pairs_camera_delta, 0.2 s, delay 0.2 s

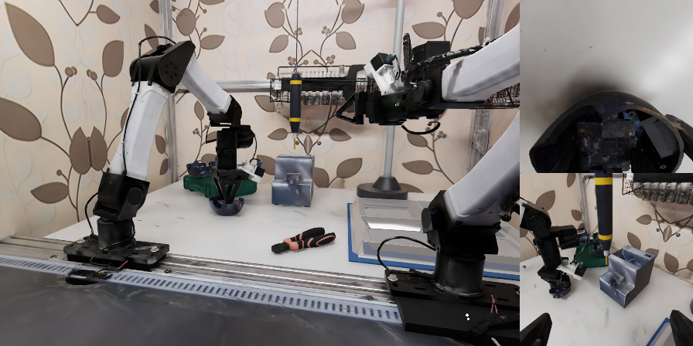R 226 -138 737, -53 -2 85, 85 -8 53, 97. L -96 72 922, -1 99 17, 39 16 -91, 38. Camera 287, 0 -98 -18

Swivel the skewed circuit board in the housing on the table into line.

R: position x=+0 y=+0 z=+0 | L: position x=+0 y=-1 z=+0 rotation rx=+0.2 ry=+3.3 rz=+0.5 grip=-11
